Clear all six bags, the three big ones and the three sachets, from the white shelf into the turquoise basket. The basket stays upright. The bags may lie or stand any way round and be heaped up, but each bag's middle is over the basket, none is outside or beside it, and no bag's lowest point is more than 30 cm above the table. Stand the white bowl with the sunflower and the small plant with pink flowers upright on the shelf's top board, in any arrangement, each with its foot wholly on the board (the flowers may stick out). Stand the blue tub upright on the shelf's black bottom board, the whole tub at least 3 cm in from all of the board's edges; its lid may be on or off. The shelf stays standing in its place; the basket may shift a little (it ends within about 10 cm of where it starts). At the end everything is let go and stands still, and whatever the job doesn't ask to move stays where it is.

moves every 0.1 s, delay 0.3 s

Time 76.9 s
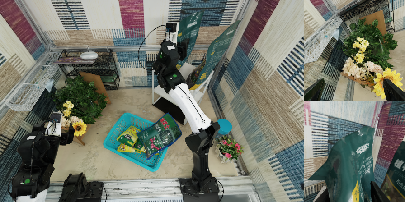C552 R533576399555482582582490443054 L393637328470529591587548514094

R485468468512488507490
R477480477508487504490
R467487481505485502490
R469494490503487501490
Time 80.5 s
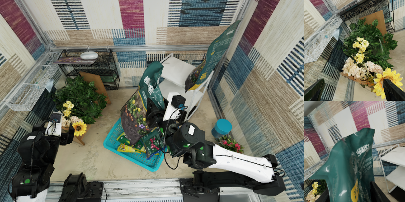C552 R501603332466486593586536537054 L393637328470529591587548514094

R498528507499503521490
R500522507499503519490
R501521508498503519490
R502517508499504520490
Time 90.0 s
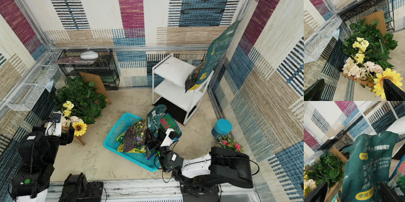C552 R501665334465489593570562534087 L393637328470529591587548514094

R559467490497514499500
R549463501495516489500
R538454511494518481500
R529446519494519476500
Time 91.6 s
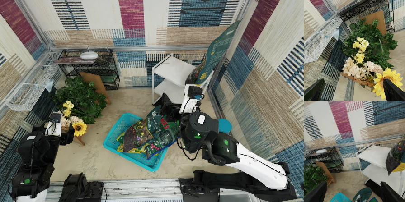C552 R521597337489502599597521511081 L393637328470529591587548514094

R559468513504543500500
R560464511505543502495
R559463509506542503500
R557468510505537504500
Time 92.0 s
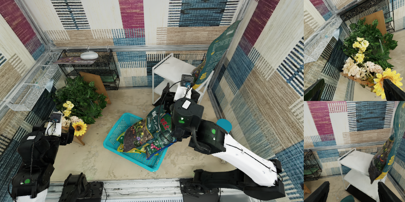C552 R525592345516501599599505484075 L393637328470529591587548514094

R555475509504532507500
R552483507503526509500
R547485504503522510500
R540490499503518510500
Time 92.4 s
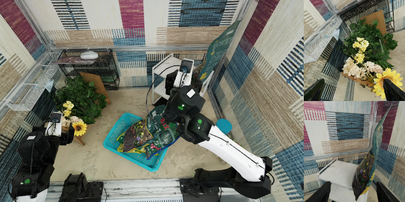C552 R534584353543494590590498457072 L393637328470529591587548514094

R534496499503514509500
R530499500502512509500
R530499501503512509500
R530498501503511509500
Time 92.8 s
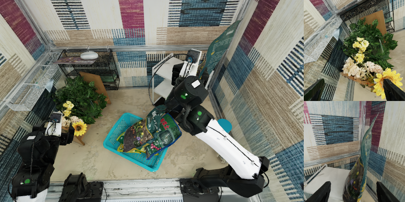C552 R540581356550494587587499450072 L393637328470529591587548514094

R530499501503511509500
R530498501503511509500
R529497499504512509500
R527498496504512509500
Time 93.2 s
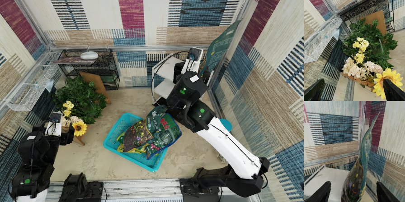C552 R542581359549495587587498450072 L393637328470529591587548514094

R525497494504512509500
R526496493505512509500
R527494492505513509500
R528494491505513509500
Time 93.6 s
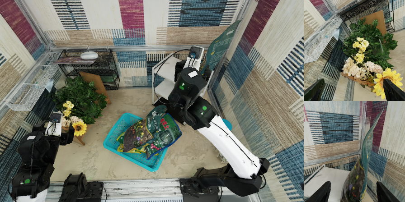C552 R542582360549496587587498451072 L393637328470529591587548514094

R525494491505512509500
R519495491504510507500
R513497493503507505500
R508499495501504502500
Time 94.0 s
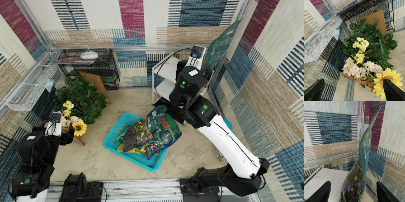C552 R545581360553496585585502447072 L393637328470529591587548514094

R504500497
R502500498
hold
hold
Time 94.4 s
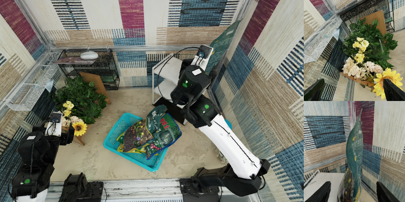C552 R548580359558496581581507442072 L393637328470529591587548514094

hold
hold
hold
R498501501
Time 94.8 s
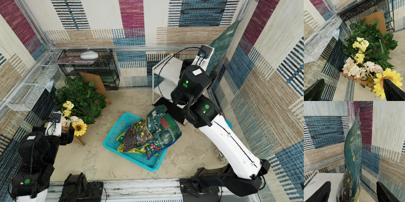C552 R549580358559496581581508442072 L393637328470529591587548514094

R498502501
R498502501
R503499509500500499500
R508497516
R513495524
R513494531499499500500
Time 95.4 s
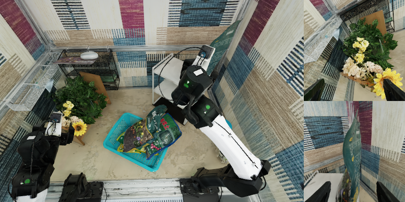C552 R549580358559496581581507442072 L393637328470529591587548514094

R511498534
R509503534498497499500
R504506528498496499500
R502506524499496500500
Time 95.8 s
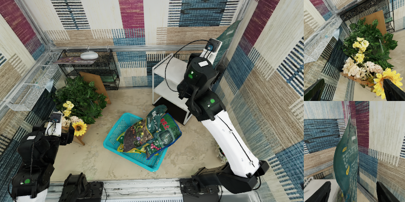C552 R557576365562495578578508438072 L393637328470529591587548514094

R502503521500496501500
R503502518500497501500
R503502516
R501503515
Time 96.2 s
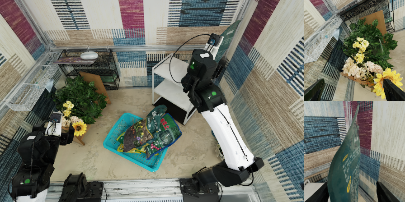C552 R560578371561496579579505439072 L393637328470529591587548514094

R501504514
R501504514
R502504513
R501504512
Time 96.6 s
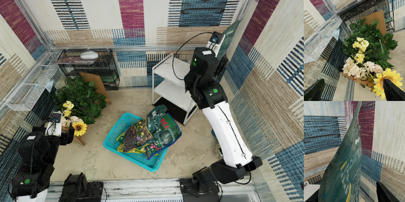C552 R562578375560496580580505440072 L393637328470529591587548514094

R499503509
R498502508
R498502507
R498502507
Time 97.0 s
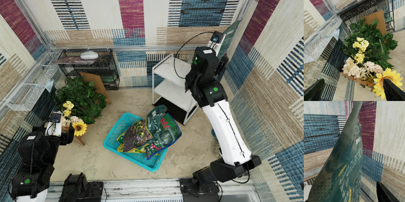C552 R563579376559496580581505441072 L393637328470529591587548514094

R498502506
R499502505
R499501503
R500500502
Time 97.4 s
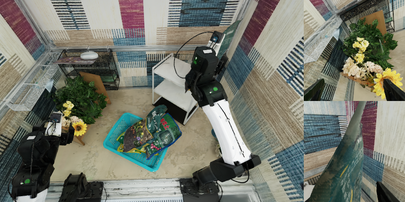C552 R563579377559496581581505441072 L393637328470529591587548514094

R500500502
hold
hold
hold
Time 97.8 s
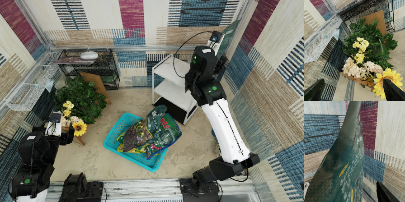C552 R562579378559496581581506441072 L393637328470529591587548514094

R500501500500500500460
R500501500500500500460
R500501500500501500460
R501501499500501500465
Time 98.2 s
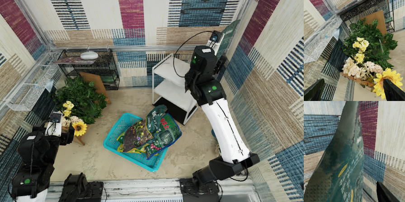C552 R562579378558496581581506442054 L393637328470529591587548514094

R500501500500500501467
R499501500501500501468
R499500500501500501468
hold
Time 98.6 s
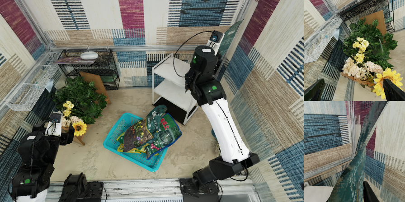C552 R563579378559496580581506441032 L393637328470529591587548514094

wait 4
R496490498503500498490
R492479496506500496490
R488467494509500494490
R487455491513500492490
R483444478516498494490
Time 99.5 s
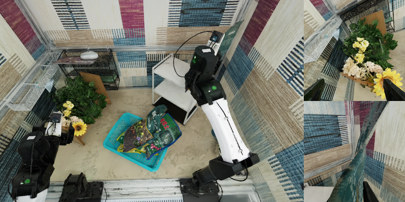C552 R562579378560496580580505440031 L393637328470529591587548514094

R480433465519496497490
R490435461520497501490
R504438462520498504490
R508437455520499507490
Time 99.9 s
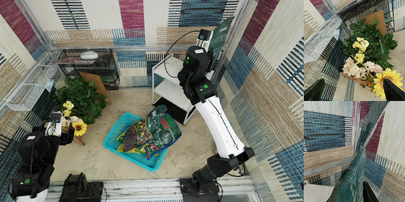C552 R551577380556491583582492444031 L393637328470529591587548514094

R512442457518500507490
R504439450518497508490
R507443455518496508490
R503440450518495508490
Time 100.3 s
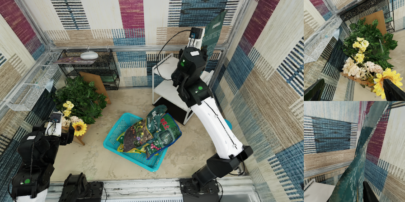C552 R548573377555488583582491444031 L393637328470529591587548514094

R510445455517496508490
R514447457517497508490
R511445453517495510490
R504443446516493510490
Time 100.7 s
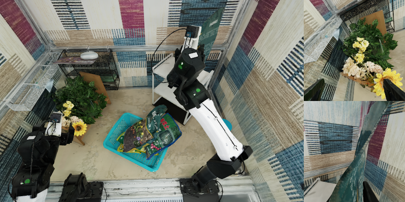C552 R541570372552487584584492447031 L393637328470529591587548514094

R506445450516492510490
R505444449516492511490
R514451458514494510490
R505456458513491512490
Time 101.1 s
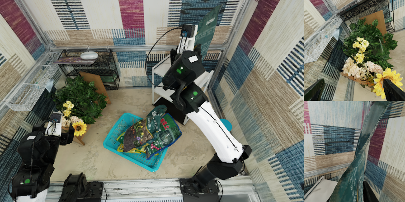C552 R535564364548486587587495451031 L393637328470529591587548514094

R493462461513486515490
R487467465512484514490
R481471469512482516490
R479474472511481517490
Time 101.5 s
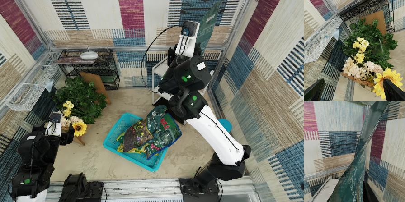C552 R532560356545488588589502454031 L393637328470529591587548514094

R486474477511483516490
R483475477511482518490
R481476478511481520490
R484476480510482518490
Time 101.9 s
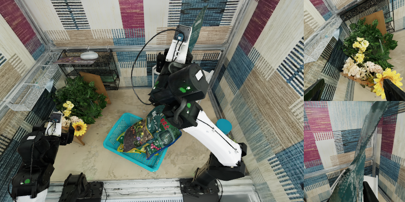C552 R520561350533492594594512468031 L393637328470529591587548514094

R479477480510480519490
R476478480510479520490
R482477482510480519490
R478477481509479521490
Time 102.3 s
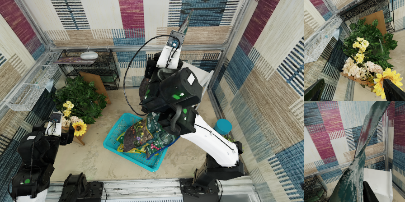C552 R509561344522494597595524480031 L393637328470529591587548514094

R476477482509477523490
R480474483509478523490
R477481482509477524490
R476487483507477525490
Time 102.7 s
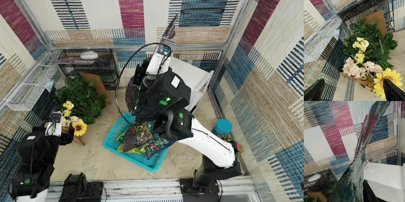C552 R499563340510495599594533492031 L393637328470529591587548514094

R478490483506478525490
R486496485505480525490
R497500487504483526490
R507501489503486528490
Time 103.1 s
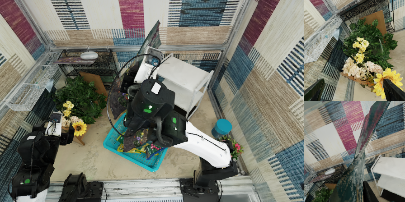C552 R487569337498495600593538504031 L393637328470529591587548514094

R519483490503490531490
R526477491503493534490
R530476492503494536490
R532483492502496535490
